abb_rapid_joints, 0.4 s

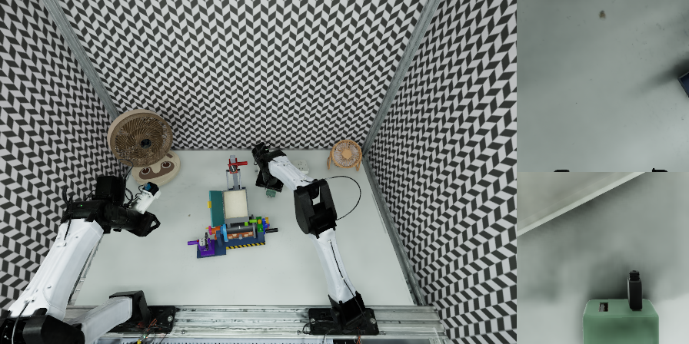R joints 25 139 121 -58 10 43, 488 -100 43, 27 -6 -96, -30 -95 -3, 61. L joints 4 63 57 -61 11 27, 245 292 184, 39 -17 -90, -41 -91 0, 38. Camera -114 -60 871, 64 1 -77, 1 -100 -1
T_ROB_R: MoveAbsJ [25.4,139.2,121.5,-58.3,9.8,42.7], vmax, fine, tool0;
T_ROB_R: g_MoveTo 60.8;
T_ROB_L: MoveAbsJ [4.4,62.8,56.5,-60.9,11.2,26.6], vmax, fine, tool0;
T_ROB_L: g_MoveTo 38.3;

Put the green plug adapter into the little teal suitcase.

T_ROB_R: MoveAbsJ [25.1,140.9,121.1,-58.4,9.5,42.9], vmax, fine, tool0;
T_ROB_R: g_MoveTo 61.3;
T_ROB_L: g_MoveTo 38.6;
